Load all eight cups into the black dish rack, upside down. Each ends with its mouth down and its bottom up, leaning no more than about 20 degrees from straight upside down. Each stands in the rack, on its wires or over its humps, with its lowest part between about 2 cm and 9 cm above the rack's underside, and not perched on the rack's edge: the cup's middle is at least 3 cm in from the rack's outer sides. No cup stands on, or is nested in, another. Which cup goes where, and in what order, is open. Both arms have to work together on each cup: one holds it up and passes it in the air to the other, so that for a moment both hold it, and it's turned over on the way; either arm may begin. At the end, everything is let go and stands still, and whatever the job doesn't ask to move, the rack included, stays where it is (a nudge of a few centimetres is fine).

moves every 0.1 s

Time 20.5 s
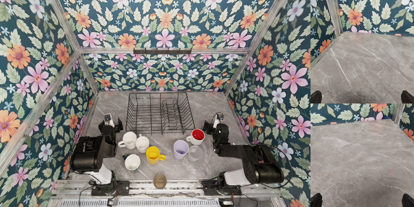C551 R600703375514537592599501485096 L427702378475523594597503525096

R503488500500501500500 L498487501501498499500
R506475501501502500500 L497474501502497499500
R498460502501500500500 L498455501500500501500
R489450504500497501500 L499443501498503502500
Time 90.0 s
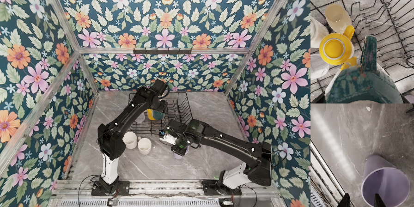C551 R528682321485599507539500592029 L506673377517590540594496467077

R523511489496488478500 L488523486491501508490
R520509492497493484500 L489523486491500508490
R516508495497497488500 L490520487491500507490
R513507495498498491500 L493513490494500505490
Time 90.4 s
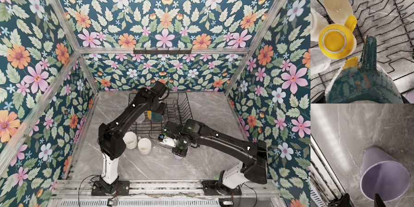C551 R530683319493600505532497595029 L504677375513593535594499467077

R511507496498499492500 L496507494496500503490
R510507496498499492500 L498504497
R509507496498500493500
R506506497498500495500
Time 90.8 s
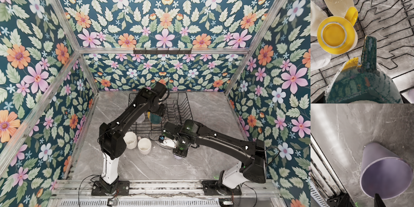C551 R532684318498600504531497595029 L503679373511594532594501467077

R504503498499500497500
R502501499 L501498501
L501498501
L501498501
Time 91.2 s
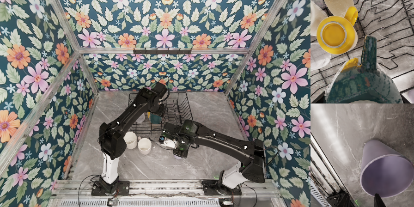C551 R533685318501600503531497595029 L503679373511594532594501467077

L501498501
L501497501
L501497501
L500497501
L500498501
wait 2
R502510499 L501509498503500498490
R504521498 L502519496506500496490
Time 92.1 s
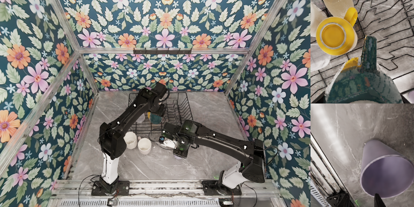C551 R533686318502600503531497595029 L503681373511594532594501467077

R504530499 L502532496505500496490
R500531502 L502532500505500496490
R495525505502500505500 L506524508507499495490
R494522506502500506500 L506520510508499494490
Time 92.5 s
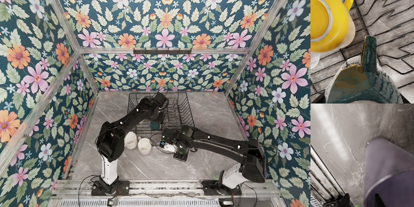C551 R535697317505600501531498595029 L502696371509595530594502466077

R494513506502500505500 L505516508507499495490
R495506505502500504500 L504514506506499495490
R496501504502500504471 L503508505506499496490
R498501503501500503471 L502505505505499496490
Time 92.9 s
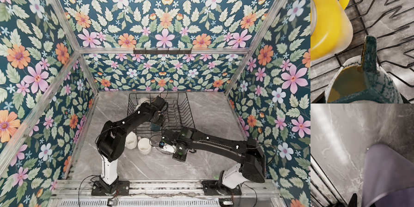C551 R534699318502600502530497595008 L503703372511594533594501466077

R500501502501500502489 L501501504504499497490
L500502501503499498490
R500492502501503504500 L499502499
R498483503501506507500 L498503498
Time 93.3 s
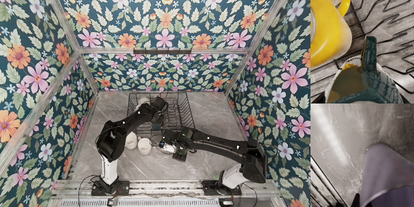C551 R534698318501600503531497595005 L504703373513593535594500466077

R494477507501514516496 L497503497
R489472509502521525496 L497503497
R485468511501528533496 L496503496500499499518
R481469511499531537496 L496503495500499500518
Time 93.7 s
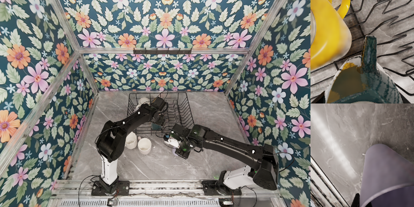C551 R534691321481598507549503587005 L504704374513592536594500466086

R477468513497531540496 L496490495499499500516
R473466515496531543496 L497476496
R471462516494529545496 L499461495499500501500
R469457518493527547496 L501450495499502501500
